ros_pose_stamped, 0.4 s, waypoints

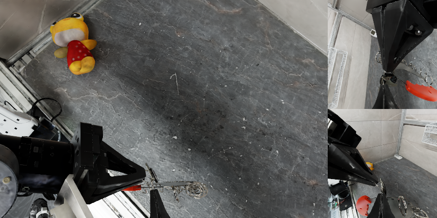R 119 -14 374, 52 84 -18, 85 -52 0, 1. L 123 32 381, 55 -66 -51, -70 -4 -71, 2. Camera 145 -2 750, 19 18 -97, 70 -71 0
right_pose: {position: {x: 0.1191, y: -0.0141, z: 0.3737}, orientation: {x: -0.670, y: -0.376, z: -0.559, w: 0.311}}
right_gripper: {position: 0.0011}
left_pose: {position: {x: 0.1227, y: 0.0320, z: 0.3807}, orientation: {x: -0.525, y: 0.694, z: -0.492, w: 0.025}}
left_gripper: {position: 0.0021}

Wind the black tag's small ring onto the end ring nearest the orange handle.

right_pose: {position: {x: 0.1167, y: -0.0126, z: 0.3718}, orientation: {x: -0.669, y: -0.384, z: -0.553, w: 0.314}}
right_gripper: {position: 0.0000}
left_pose: {position: {x: 0.1202, y: 0.0337, z: 0.3816}, orientation: {x: -0.523, y: 0.694, z: -0.494, w: 0.018}}
left_gripper: {position: 0.0000}
